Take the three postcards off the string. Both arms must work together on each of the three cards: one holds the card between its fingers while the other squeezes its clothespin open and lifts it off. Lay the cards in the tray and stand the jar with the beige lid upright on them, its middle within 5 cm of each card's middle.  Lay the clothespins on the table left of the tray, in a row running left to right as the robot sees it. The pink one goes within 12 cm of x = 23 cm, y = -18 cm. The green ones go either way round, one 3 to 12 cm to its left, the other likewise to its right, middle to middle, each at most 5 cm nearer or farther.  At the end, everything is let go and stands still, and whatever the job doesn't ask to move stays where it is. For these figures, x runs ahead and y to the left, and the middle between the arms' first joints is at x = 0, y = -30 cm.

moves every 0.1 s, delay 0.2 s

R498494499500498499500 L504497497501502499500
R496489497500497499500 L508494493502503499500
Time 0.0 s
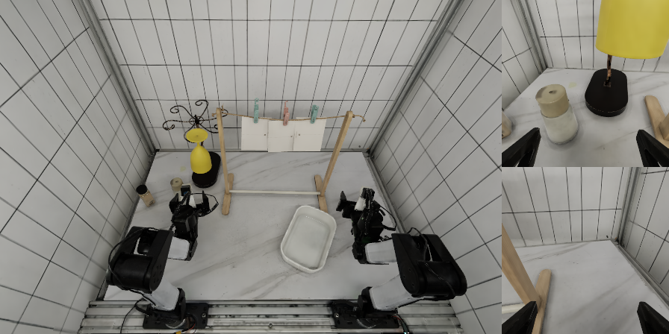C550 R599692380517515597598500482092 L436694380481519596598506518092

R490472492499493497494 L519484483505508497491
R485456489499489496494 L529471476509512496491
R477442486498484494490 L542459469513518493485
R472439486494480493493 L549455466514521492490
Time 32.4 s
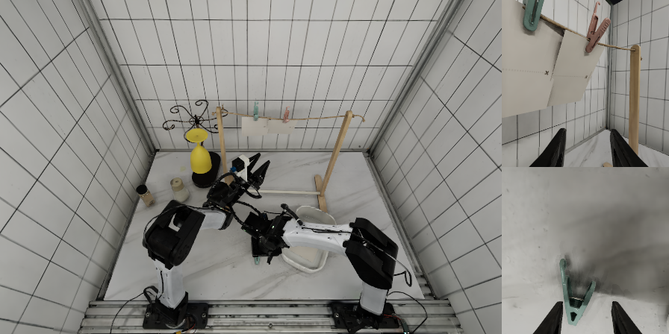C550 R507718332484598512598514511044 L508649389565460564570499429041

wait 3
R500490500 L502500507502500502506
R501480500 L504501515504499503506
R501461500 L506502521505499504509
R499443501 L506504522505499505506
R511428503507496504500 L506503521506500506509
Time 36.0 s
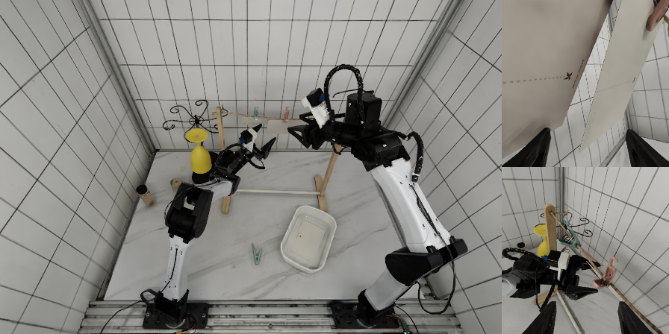C550 R529609386428529563562485577056 L512645418570459558569519430071

R500497500
R501500499
hold
hold
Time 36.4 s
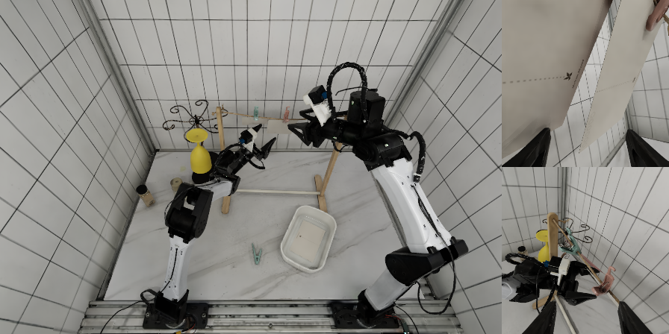C550 R528607386427526563561483577056 L512645418570459558569519430071

hold
L507500499499500501500
L514501498498500502500
L521501497497501503500
L524499496497501503500
L524499490496504502495
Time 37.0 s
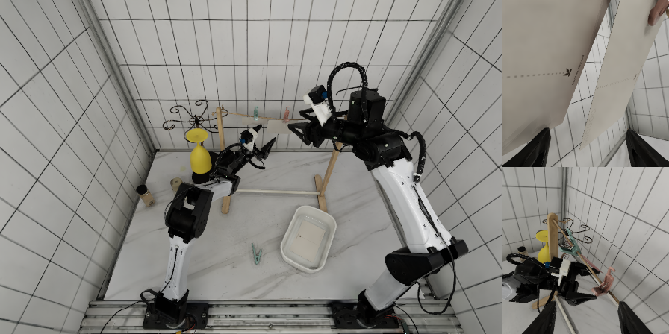C550 R528607386427526563561483577056 L513646419571461559569519430071

L521501487495505500495
L511504481492508497488
L504505473491511494491
L502504466488515491488
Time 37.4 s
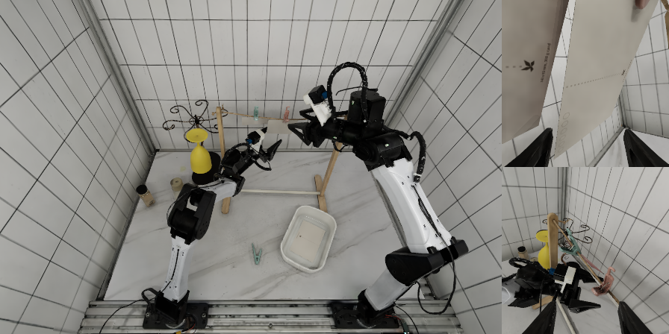C550 R528607386427526563561483577056 L518648417573464558566518428065

L503490460490517488490
L506473457492519485488
L509464456493520484488
R500502503 L514465464496524486488
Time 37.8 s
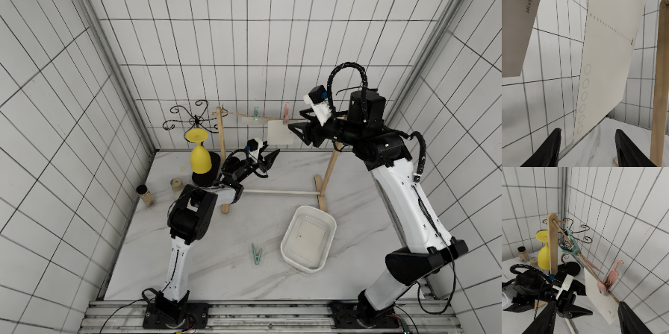C550 R528607386427526563561483577056 L519658412577470556560503420049

R499502506500499500500 L517470472497527489489
R497504515500496500500 L515475481500529492488
R495505522500494500500 L514484487501528494492
R493506521500493500500 L510498490499521497500
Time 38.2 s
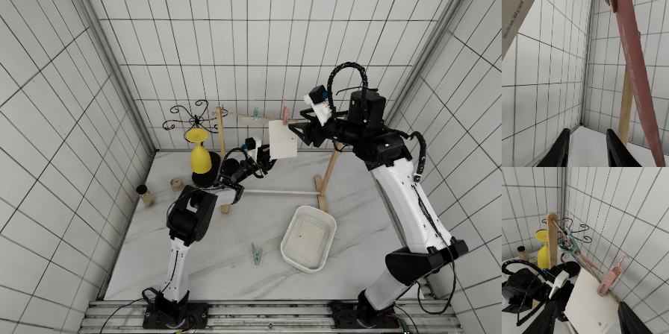C550 R529607387427526563561483577056 L523651405583463541542493409031

R491509519499493500500 L505502491499517499494
R491508514499492500500 L503498491500515499494
R492503514500493501500 L502493492502513499500
R493503513500493501500 L501494493502511499500
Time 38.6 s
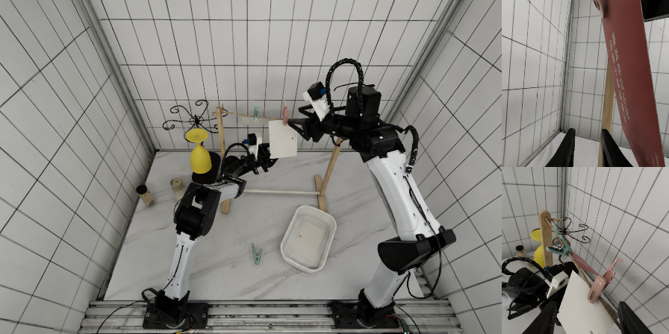C550 R528609393425527560558484580056 L526650404589460523521493403021

R493505510499494500500 L500497494500509500500
R494506509499495500500 L501498495500509500494
R495507508499495500500 L501499496500510500494
R496508510499496500500 L501499497501511499500
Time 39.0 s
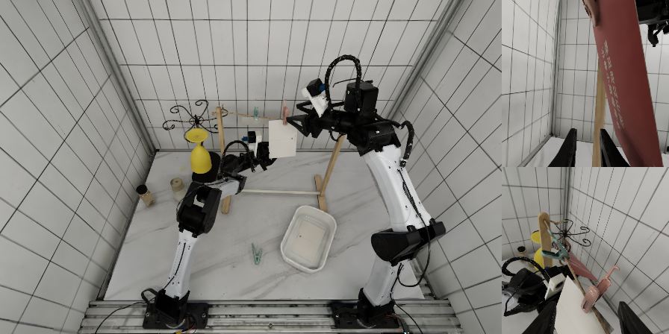C550 R528609397422526557555483582056 L526649403590459514513495401018

R496508511499496500500 L501500497501511499500
R495507510499496500500 L501500496499509500500
R495507507499497500500 L500500495498506501500
R495505504 L500498495498504501500
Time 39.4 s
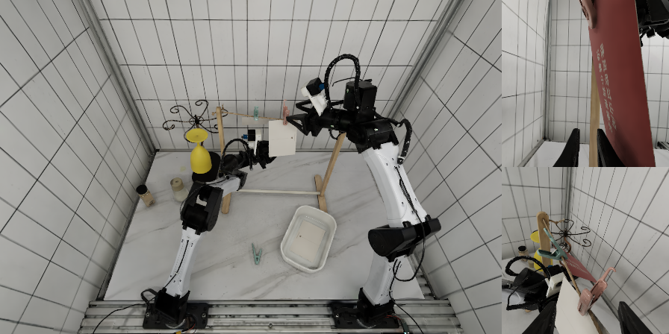C550 R528610399421526556553483583056 L527649404590457505505498400015

R495504502 L500498497
R495505503 L500497498
R496504502 L500497499
R496504503 L500497499
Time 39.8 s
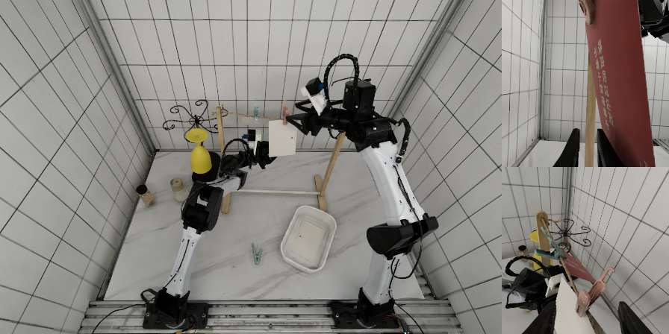C550 R528610399421526555553483583056 L527649403591458503502497400015

R497504503 L500498499
R497502502
R498501501
R498501501
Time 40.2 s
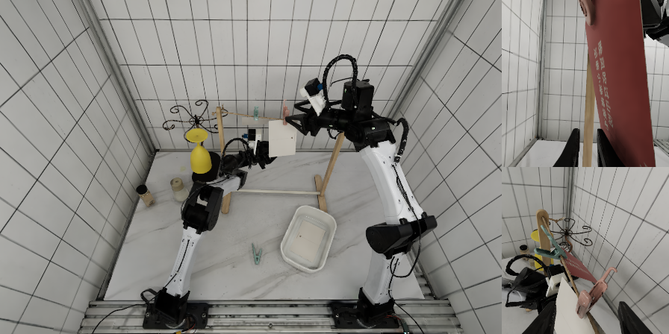C550 R527611400420526554552484584056 L527649403591458503501496400015

hold
hold
hold
hold
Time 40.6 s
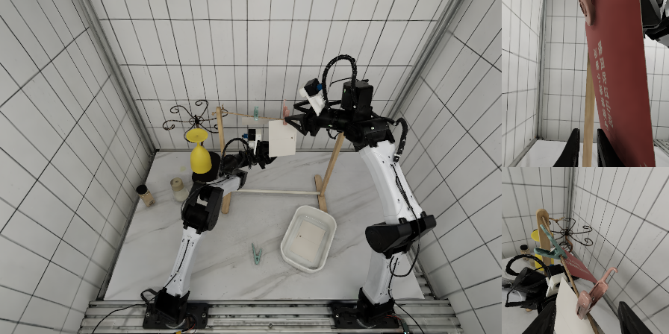C550 R527611400420526554552484584056 L527649403591458503501496400015

hold
L495499501502493499500
L491500502503486500500
L486499503504479499500
L482489503507476499500
L478482504508475498500
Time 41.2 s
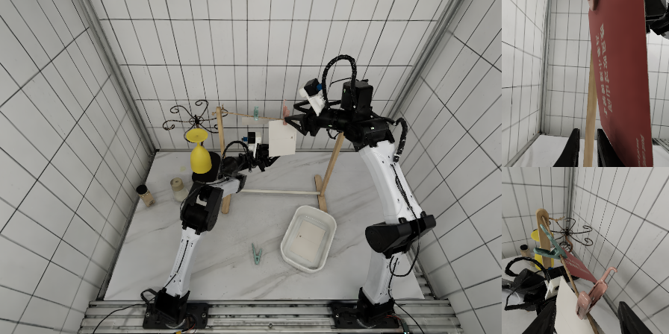C550 R527611400420526554552484584056 L525654403591460511509493401015

L475484505507476498500
L473489506505478499500
L473493506503480499500
L480493505503485500500
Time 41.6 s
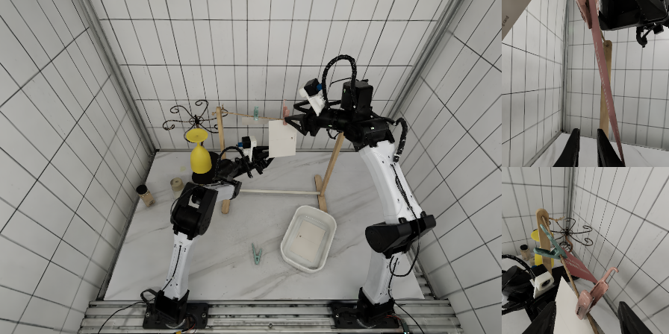C550 R527611400420526554552484584056 L519651402587459527529498404015

L482492503503487500500
L484492501503489500500
L483493500502490500500
L487493500502492499500
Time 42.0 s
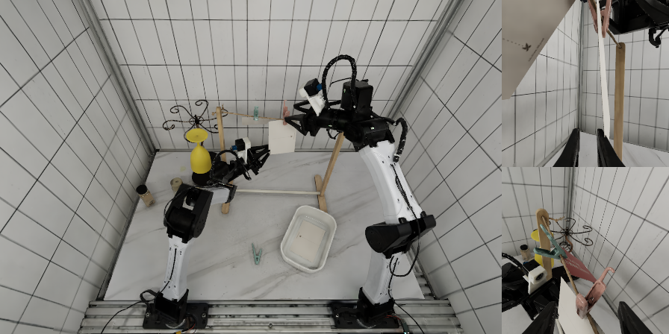C550 R527611400420526554552484584056 L514651403584459537540499408015

L488492500502493499500
L489493498502493500500
L488492497503493500500
L486490497503492500500
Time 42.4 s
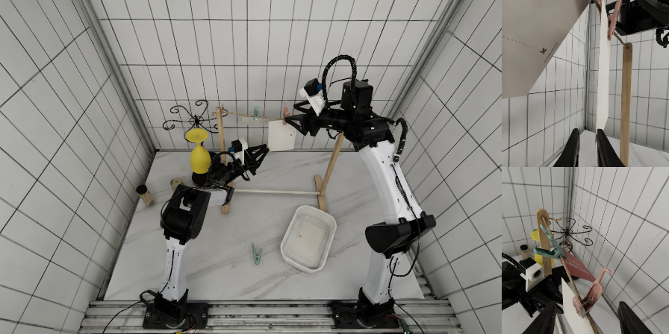C550 R527611400420526554552484584056 L511652404581459542545498411015

L487491498503493500500
L490492498503494500500
L493493498502496500500
L496493498502497500500
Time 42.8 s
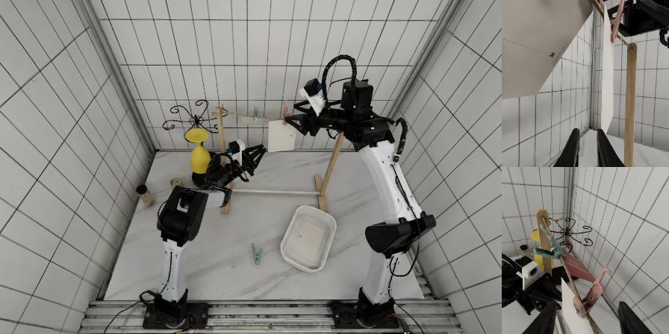C550 R527611400420526554552484584056 L508651403579459546550499413015

L496493497502498500500
L497492497502498500500
L497492497502498500500
L497493497
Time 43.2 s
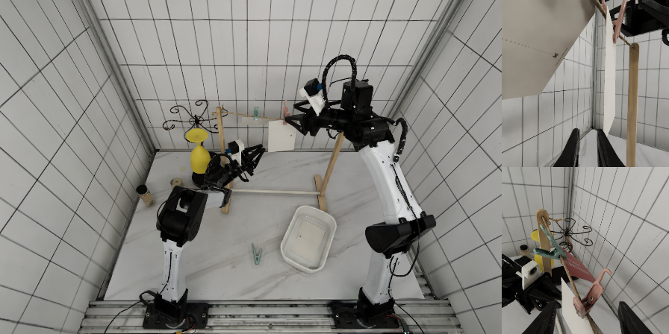C550 R527611400420526554552484584056 L507651404578459547551499414015

L498497499
hold
L500503501
L500503501
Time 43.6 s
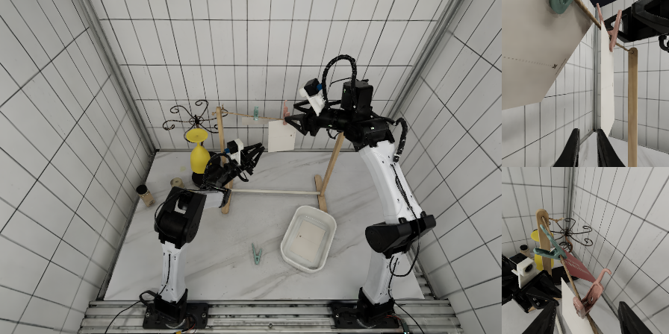C550 R527611400420526554552484584056 L506648403577458547553501415015

L500503501
L500502501
L501502501
L501502500
L501502500
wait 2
L501502498500500500512
L502502496500500500512
L502502495500500500520
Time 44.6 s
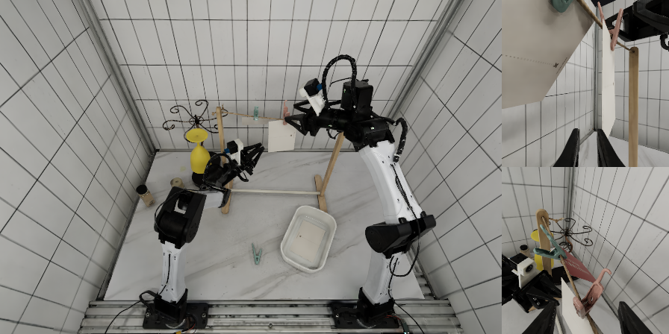C550 R527611400420526554552484584056 L506649403577458548553500415019

L503499493501500499514
L508495494502503499511
L513493495503505499500
L519491496503508499500
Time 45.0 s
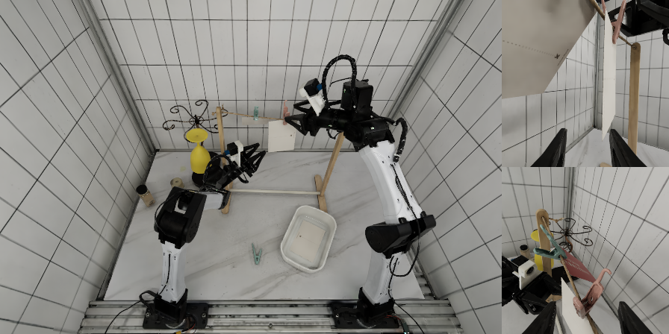C550 R527611400420526554552484584056 L506652403577460549553498415041

L527492498503511499500
L531498500501515500495
L533507502498517501495
L532511502497519501490
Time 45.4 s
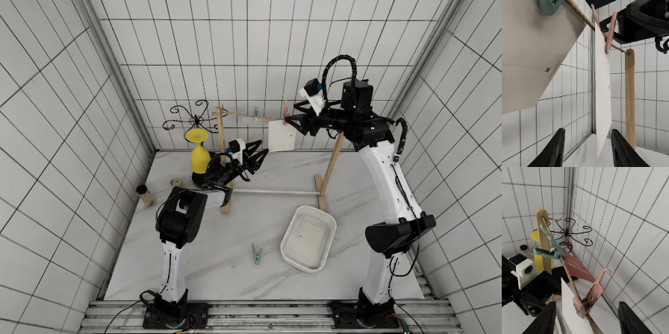C550 R527611400420526554552484584056 L510646402579456542548503413041

L530510501496519501493
L525509499497516501500
L522509496496517501494
L520508496496517501494
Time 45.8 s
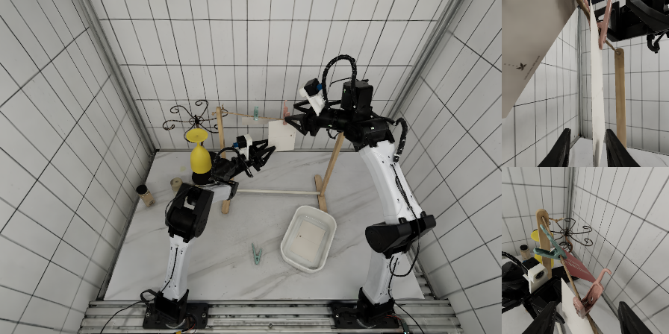C550 R527611400420526554552484584056 L517647405584456531536503407032

L517508496496515501500
L516508495496516501494
L516507493496518501494
L514506494497515501500
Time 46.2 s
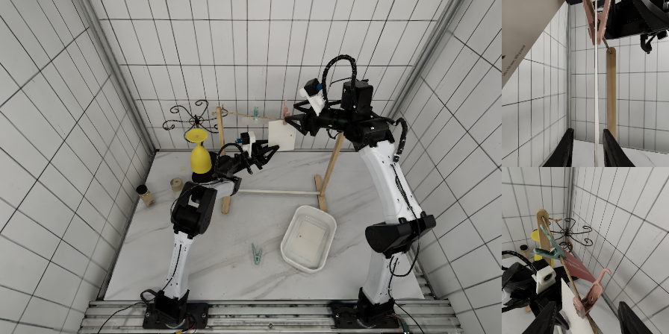C550 R527611400420526554552484584056 L521647405588457522524501403024

L514508494496516501493
L514508494495518501494
L513508495496515501500
L510510495496511502500
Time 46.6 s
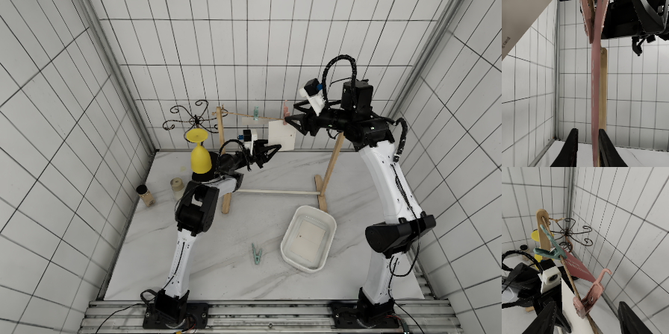C550 R527611400420526554552484584056 L523646404589456510512500401015

L508511494496507502500
L507508496498505501500
L507508497498504501500
L507508497498504501500
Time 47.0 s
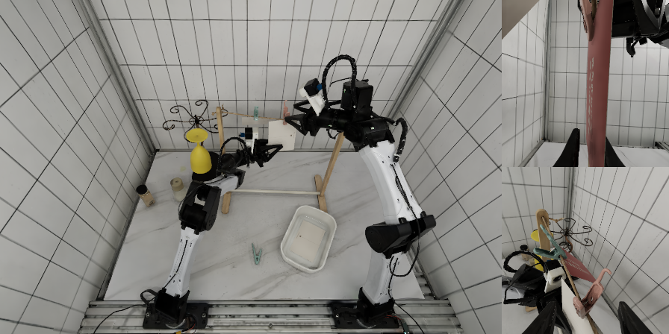C550 R527611400420526554552484584056 L524647404590457506505498400015

L506508498498503501500
L505506499
L503503500
hold
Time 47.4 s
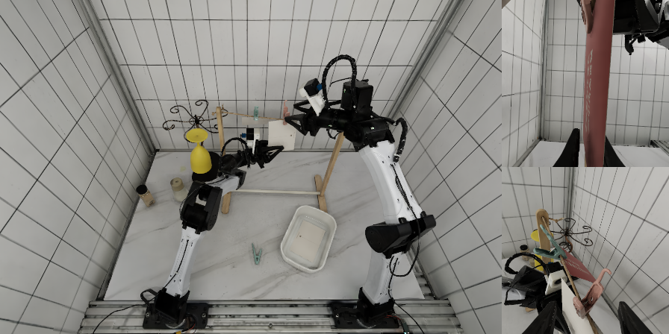C550 R527611400420526554552484584056 L526649403591458504502496400015

hold
hold
hold
hold
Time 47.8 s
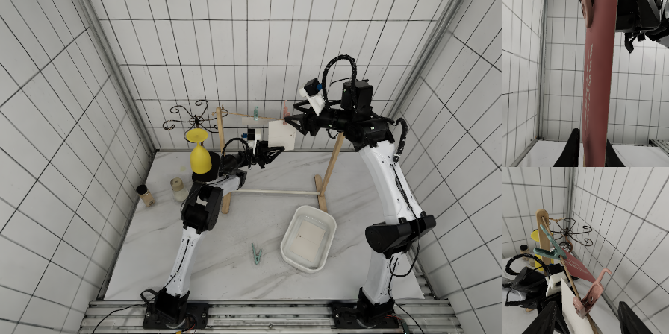C550 R527611400420526554552484584056 L526649403591458503502496400015

R496501503499499500500
R491502505
R488505507498498500500
R487512507496497499500
R487514505495497499500
R488514503495497499495 L499500501500500500495
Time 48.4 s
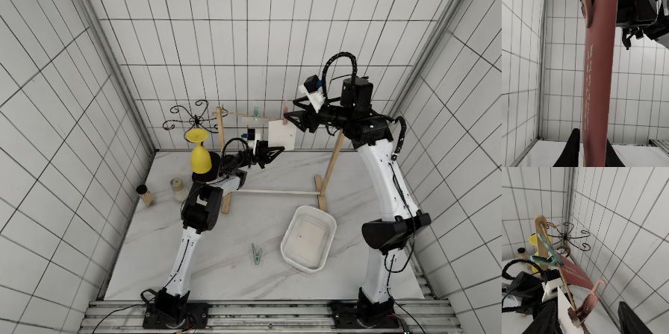C550 R526609402420523555552482584056 L526649403591458503502496400015

R489513501495497499495 L499500501500500500495
R490511500496497499500 L499500501500500500495
R491511499496497499500
R493512498496498499500 L500501500500500500495
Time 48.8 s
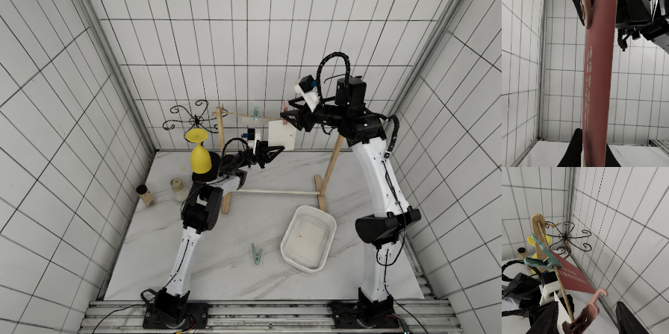C550 R523610404419524553550482585052 L526648403591458503502496400010

R494511498496498499500 L500502500500500500495
R494510498496498499500 L501502500
R495507497497498500500 L502503500
R495507497497498500500 L502503500
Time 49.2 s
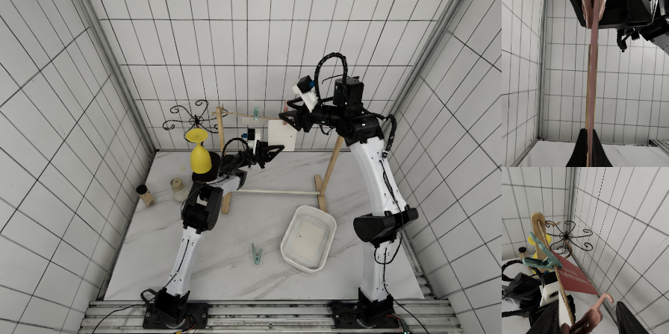C550 R522612404419525553550483585052 L526649403591458503502496400001

R495508498497498500500 L501503500
R497503498 L501503500
R499499498 L501503500
R500499498 L501503500
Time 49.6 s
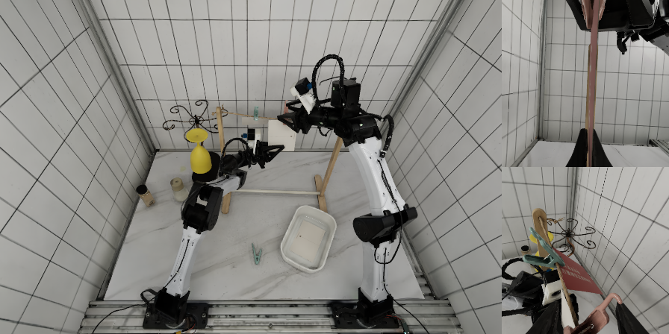C550 R521614404418526551548485586052 L526649403591458503502496400001

L501503500
L501503500
R501495498 L501503500
R501495498 L501503500
